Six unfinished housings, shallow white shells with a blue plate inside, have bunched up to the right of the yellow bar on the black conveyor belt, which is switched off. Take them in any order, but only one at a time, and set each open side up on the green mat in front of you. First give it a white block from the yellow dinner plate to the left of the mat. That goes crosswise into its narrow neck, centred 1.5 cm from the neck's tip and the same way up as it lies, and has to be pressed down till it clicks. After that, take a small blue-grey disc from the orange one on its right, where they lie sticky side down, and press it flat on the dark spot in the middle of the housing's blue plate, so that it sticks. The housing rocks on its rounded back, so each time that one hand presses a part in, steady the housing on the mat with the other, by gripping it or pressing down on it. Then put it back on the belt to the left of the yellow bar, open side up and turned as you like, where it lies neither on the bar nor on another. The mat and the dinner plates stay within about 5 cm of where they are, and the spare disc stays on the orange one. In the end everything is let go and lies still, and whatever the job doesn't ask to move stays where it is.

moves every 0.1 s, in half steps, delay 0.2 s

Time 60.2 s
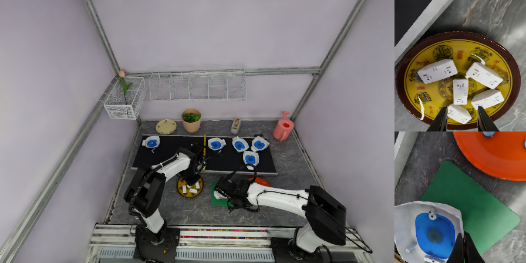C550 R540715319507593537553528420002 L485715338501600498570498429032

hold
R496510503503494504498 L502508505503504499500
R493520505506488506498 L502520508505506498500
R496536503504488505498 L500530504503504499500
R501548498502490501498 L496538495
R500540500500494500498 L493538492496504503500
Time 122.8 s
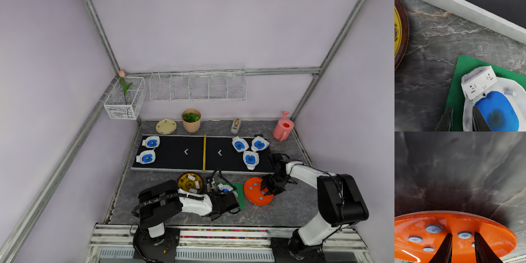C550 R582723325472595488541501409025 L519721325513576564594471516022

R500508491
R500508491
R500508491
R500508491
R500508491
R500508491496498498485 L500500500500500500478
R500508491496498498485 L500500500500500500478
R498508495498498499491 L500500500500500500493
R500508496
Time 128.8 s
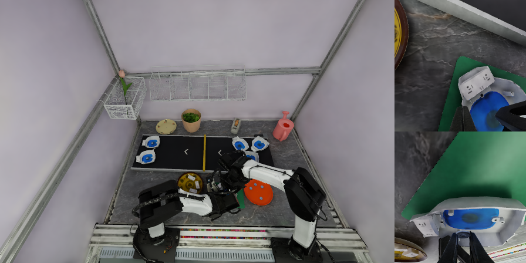C550 R531718324476596487559504420014 L519720325513575565594470516002

R514536487490500493500
R512534486490500493500
R514534487490500493500
R512534486490500493500
R511528488491500495500
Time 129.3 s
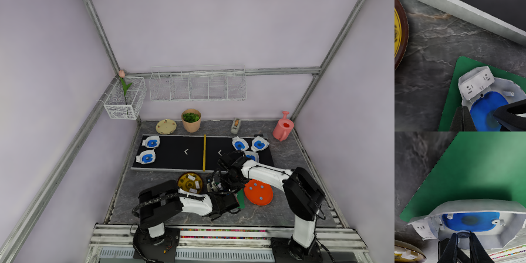C550 R531719324476596486559503420014 L519720325513575565594470516002

R507518495
R504508500
R504506497
R504506497
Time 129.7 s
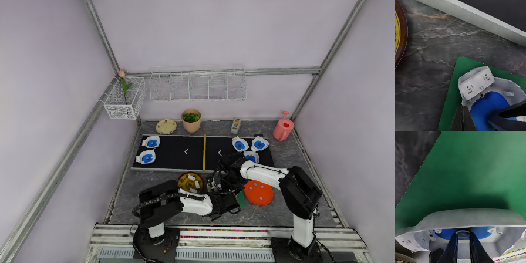C550 R531722322478596483559499420014 L520720325513575565594470516002

R504506497
R504502497
hold
hold
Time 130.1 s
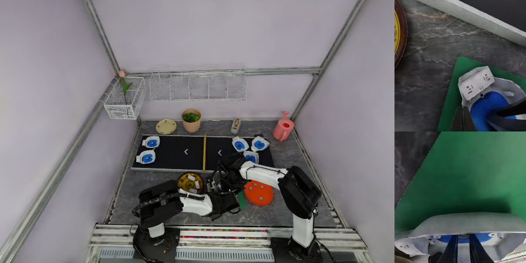C550 R532723322478596483560499420014 L520720325513575565594470516002

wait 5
R512518491498500492500
R523536483494498485500
R529542479492498482500
R536550476491498479500
R535548478491500479500
R535548478491500479500
R524530486493500487500
R510512494498500495500
R505506496499500497500
R498500499500500500500
R500482500500500500518
R499464497500500500518
R497422501502500501511
R493380510505500503500
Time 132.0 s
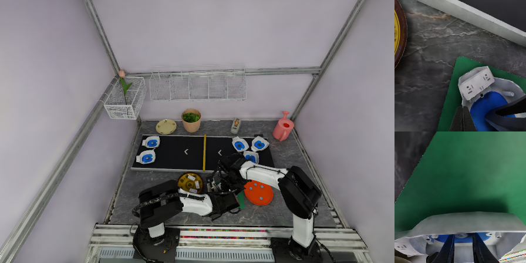C550 R532723321479596481560497420026 L520720325513575565594470516002

R499374518510494503500
R510388524514488503500
R548430546522476498500 L498498499
R576460573529464493500 L498496499
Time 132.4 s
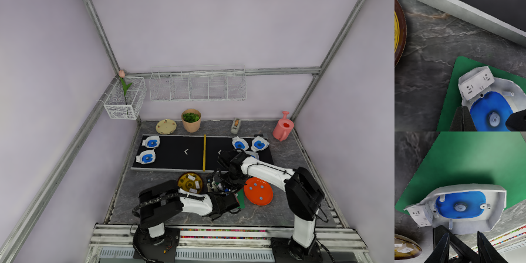C550 R532711323480596481561497421031 L520720325513575565594469516002

R607468613542454493496 L498464499
R622466641555444495500 L498430499
R629464656562438499495 L494396503500498500498
R630462663567434502500 L497364514506496494498
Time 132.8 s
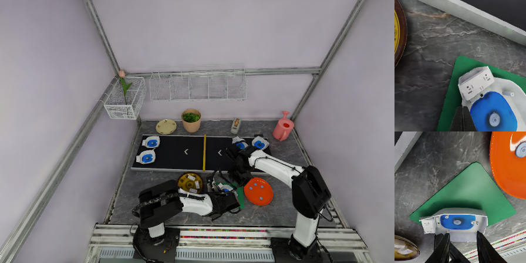C550 R549709335487599489573502432028 L519720324511577562595474516002

R627464660568434505500 L479378543509486491498
R625464661570434506500 L453412566511478492498
R607468647564442507500 L406450602509466496498
R589470634559450509500 L386464623511460497498
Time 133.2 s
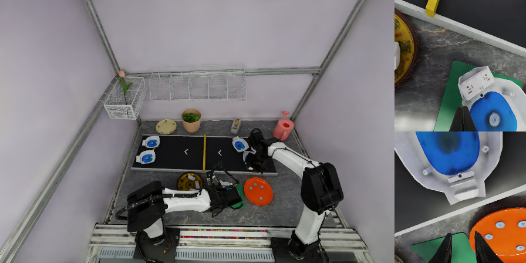C550 R570709354487599506586515450026 L517707325510578561595473518002

R550484602545462509500 L372466636512456495498
R522498578533472506500 L375466639515454494498
R495494556526480507500 L379464644517456493498
R488486543521488507500 L379464648520456493498
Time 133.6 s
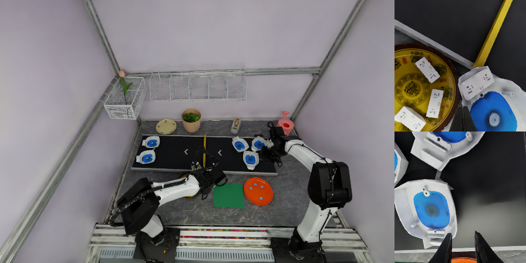C550 R589710368483596522592524469026 L497706343492580559588478542002

R485480535519492506500 L380464655521454495498
R487480532515494506500 L379460664522454496498
R488482527513496505500 L378456666523452499498
R489480528513498505500 L373456663523452499498
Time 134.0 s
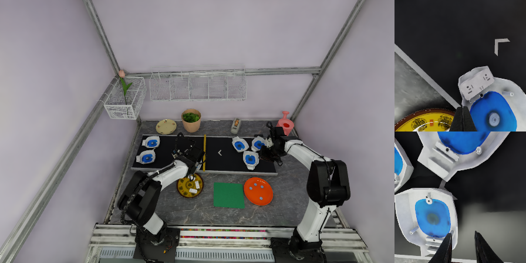C550 R588711370481595524594525476026 L473708362475581553573480565002

R489480528513498505500 L382458652522456501498
R490482527513498505500 L386462639521460502498
R493484521510498503500 L415478606520470504498
R496486516508500502500 L437492579519476503498
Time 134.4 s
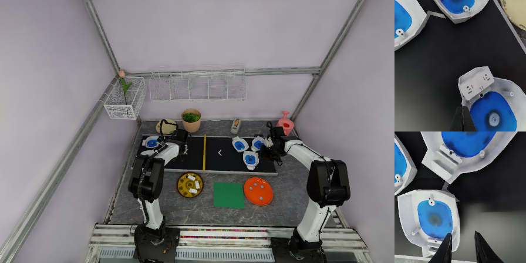C550 R588711371479594526594527477026 L453708385463580547554478581002

R497488510 L463496548518484505498
R499490506 L477488538518490505498
R501492503 L485470535522492505498
R501494503 L485460535523492503498
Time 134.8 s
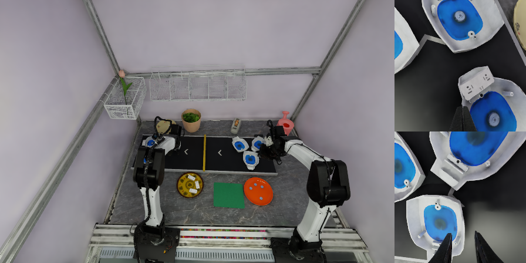C550 R587710373478593529593529478026 L445713392459581541547480586002

R500496500 L484460534522492505498
L485462533522492505498
L485462533522492505498
L485462533522492505498
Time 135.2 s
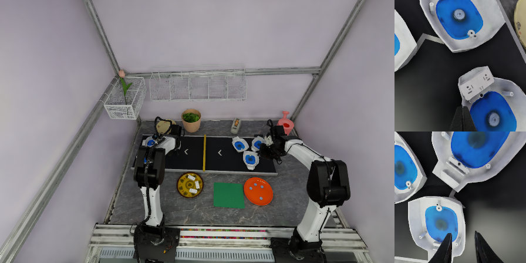C550 R587709374478593530593529479026 L445714393459581542547479586002

L485464528519492506498
L486468522516492504498
L490472515512494504498
L494478511508496502498
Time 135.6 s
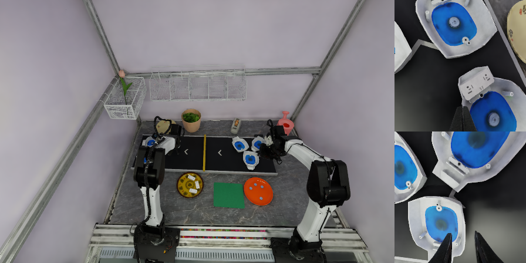C550 R587709374478593530593529479026 L445712395457578545545475586002

L498486504
L500490500
L501494498
L503494499
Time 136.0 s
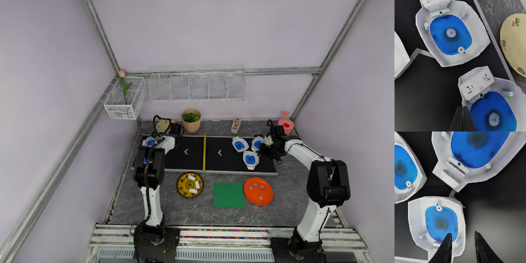C550 R587709374478593530593529479026 L443710397455576547544473586002

L503494499
L503494499
L503494499
L501496498
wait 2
L502504496
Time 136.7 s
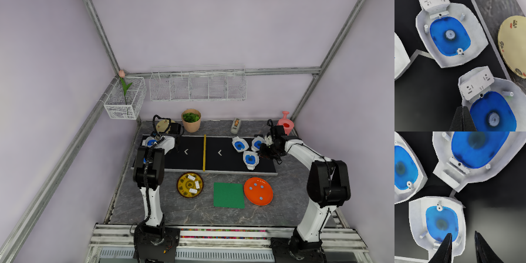C550 R587709374478593530593529478026 L443709397455575548544472586002

L502504496
L502504496
L501504498
L501504498
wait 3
R501510503 L502510501499504497498
R498518508 L502518501
R496528507 L502534501
R493538505 L501550498
R492542502 L497552496
R492540502 L497550496
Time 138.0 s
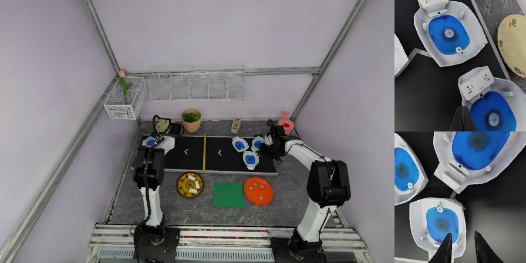C550 R587709374478592531593529479026 L444710397456575549544471585002

R490538506 L498542499
R488540505 L499540497494502499498
R487542502494498499500 L497538496493502501498
R489542499491498500500 L497538496493502501498
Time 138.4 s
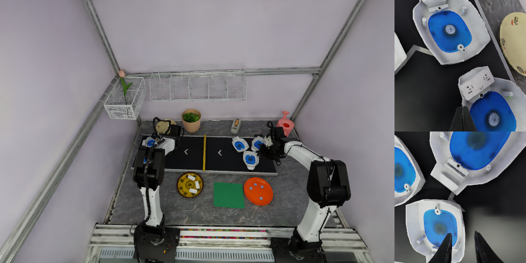C550 R587711374478592532593530478026 L444712397456575550544469585002

R490538497491498500500 L497538496493502501498
R492534498494498499500 L497538496493502501498
R494530499 L497534494493502501519
R494530499 L497522494493502501519
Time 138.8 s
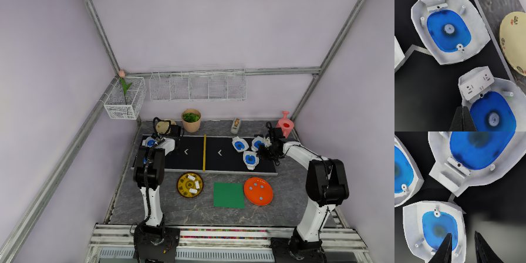C550 R586713374478592532593530478026 L444713397456575550544469584002

R494530499494498499500 L499504497497502501514
R495526497 L502494501
R496516498496500500474 L502482501
R499504502500500500474 L502472501503500499500
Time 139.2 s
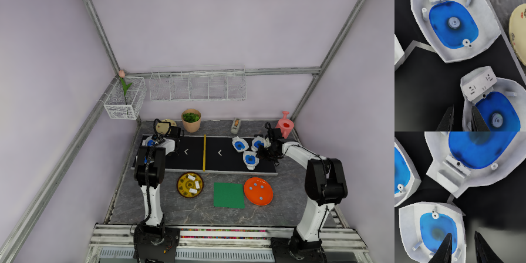C550 R586715374478593530593529478026 L443716397456576548545472585020

R501498503500500500492 L502438505510500499500
L502404508515500497500
R500494500 L515400497513508493500
R500488500 L528406486507516490500
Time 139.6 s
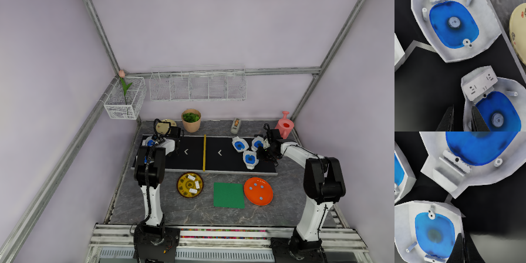C550 R586717374478593529593529478002 L443715396456576548545472585020

R501452498 L560434444488536484507
R501418494 L586468399469552481507
R501394494503502499498 L614488352451568481508
R500382491506506501498 L636492328443578479505
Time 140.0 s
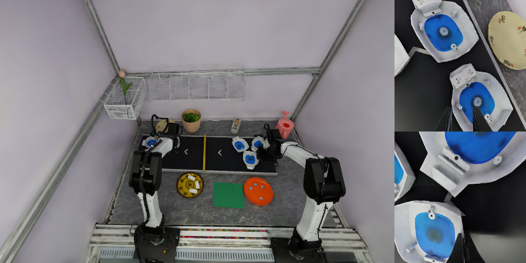C550 R586715374478594527593528478002 L448704392467579552552469580026

R486404472506516501498 L642490317440582481506
R472432455504524500498 L638490311435580485500
R444460418502540501498 L634494311434576492500
R428480389499554502498 L629496313434574496500
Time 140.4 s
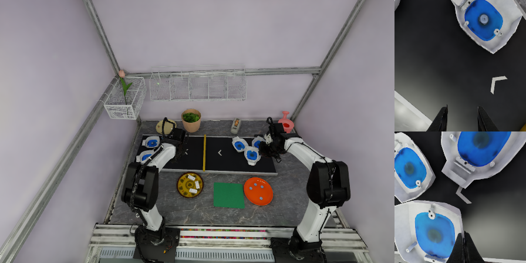C550 R585704373479593530592529475002 L466703372490591540575480563033

R415482372502564501498 L612508340445562500500
R412472377509572500498 L595516370457552500500
R414470385511576501498 L560536410470534502500
R422476387511580501498 L533554438478520504500
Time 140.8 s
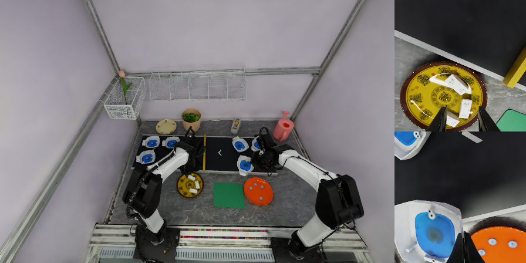C550 R567703349488595529586525455002 L489706345503599511595494530034

R429486391508578502498 L509546457484510505500
R434496391508576502498 L499532472488504505500
R446520407508566502498 L501510485
R456542426508558502498 L502502488
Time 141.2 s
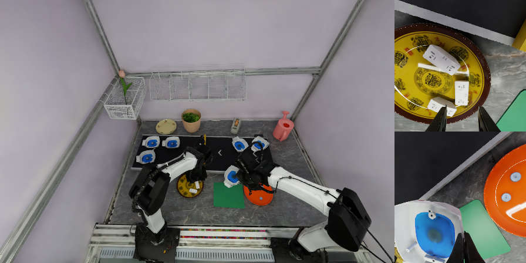C550 R548702330495594534571527435002 L493714338501600502597499523034

R485566456505544496498 L500498487
R503574477504530493498 L500498484
R515550497506520494498 L498498483
R515526506506514497498 L498498483
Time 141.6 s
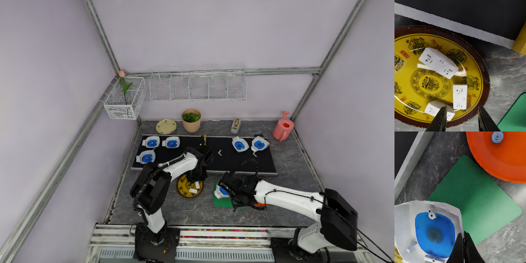C550 R540709319501594534558527424002 L493714339502600503597497523034

R510506507507508499498 L498498483
R511500506506504497498 L499498486
R514498503505502496498 L497498489
R514498503504502493498 L497498494
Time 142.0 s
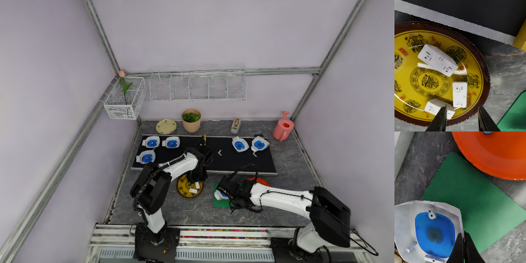C550 R540715318503594535553528420002 L494714338502600502598498522034

R515498501504502493498
R517498502504502493498
R516498500501502494498
R513498498
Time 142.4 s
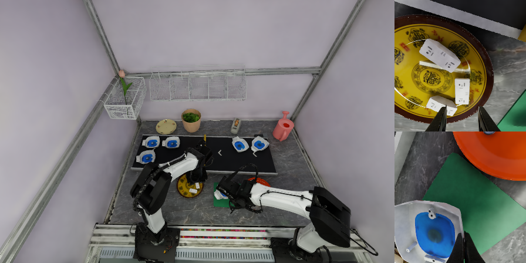C550 R540714319503593536553529420002 L493714337501600500598499522034

R510498499
R505498498
hold
hold
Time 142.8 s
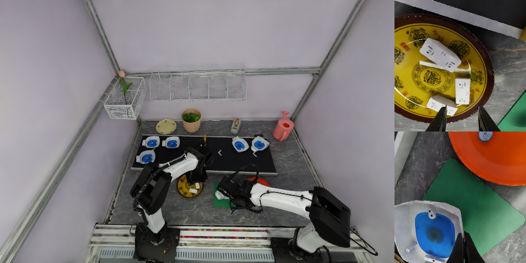C550 R542715319506593536553528420002 L493714337501600500598499522034

hold
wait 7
R495508502503496504498 L503510504504500497500
R491518504504492505498 L506522506
R492532502504492505498 L504530505
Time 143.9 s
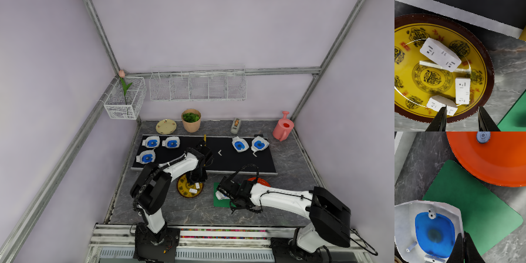C550 R542715319506593536553528420002 L493714337501600500598499522034

R491540504503492504498 L506530506
R491536504502492501498 L506530506
R492532502500494500498 L506528506
R495524502 L505528507
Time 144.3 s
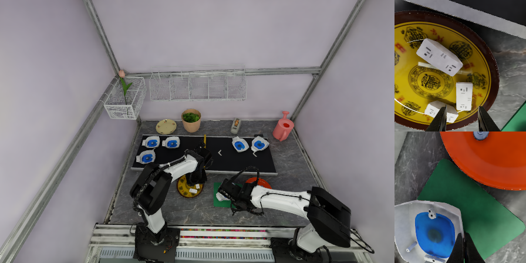C550 R543719318504593537554529421002 L493717336502600501598498522034

R496520500 L504530505
R496516500 L503530504
R497516501499494497498 L502528501495502504500
R498516499497494496498 L502522501
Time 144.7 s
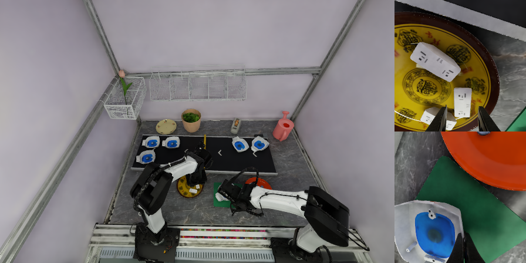C550 R542720319503592538554530421002 L493719337503600503598497522034

R498516499497494496498 L502518501
R498512499497496496524 L501514503
R498506499498498499524 L501514503
R497496501501498503517 L501514503499502502484
